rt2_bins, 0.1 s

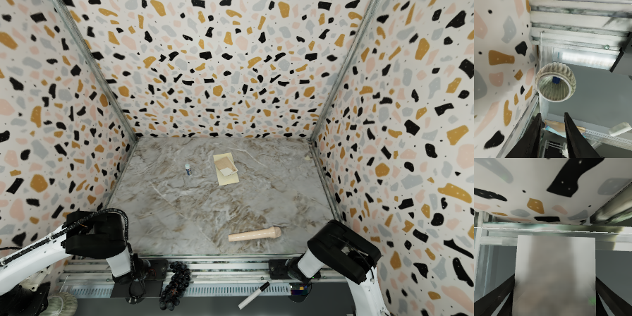R -185 -522 35, 0 -50 -87, -100 -1 0, 85. L -114 525 157, -9 18 -98, 13 -97 -19, 32. Camera -132 -58 884, 63 -2 -77, -1 -100 2

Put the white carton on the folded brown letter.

0 136 131 141 131 129 133 31 128 128 128 128 128 128 170
